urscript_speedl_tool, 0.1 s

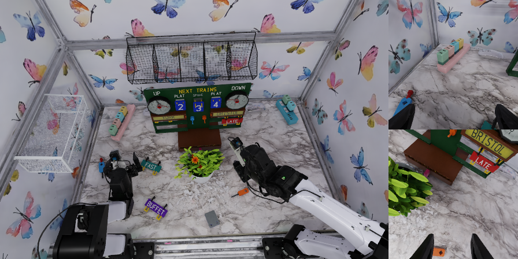R 160 736 369, -20 70 69, 84 -24 49, 46. L -321 825 424, -29 25 92, 95 -2 30, 94. Camera 945, -2 82 57, 100 2 0

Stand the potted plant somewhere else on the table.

speedl(in_tool([0.046, -0.125, -0.018, 0.21, -0.33, -0.39]), a=5) # right
rq_move(152) # right
speedl(in_tool([0.000, 0.000, 0.000, 0.00, 0.00, 0.00]), a=5) # left
rq_move(0) # left
